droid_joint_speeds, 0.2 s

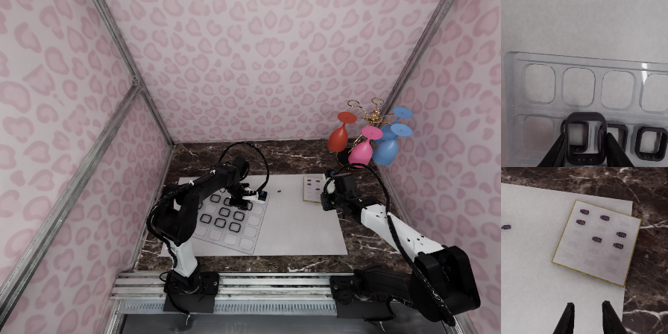R joints 16 72 42 -24 2 3, 315 -221 108, 57 12 -81, 21 -98 0, 27. L joints -25 105 74 -53 16 75, 301 111 69, -5 -29 -96, -98 18 -1, 37. Camera -117 36 887, 60 6 -79, 4 -100 -5

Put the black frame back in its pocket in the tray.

[0.00, 0.00, 0.00, 0.00, 0.00, 0.00, 0.68, 0.35, -0.09, -0.13, -0.07, 0.01, 0.45, 1.00]
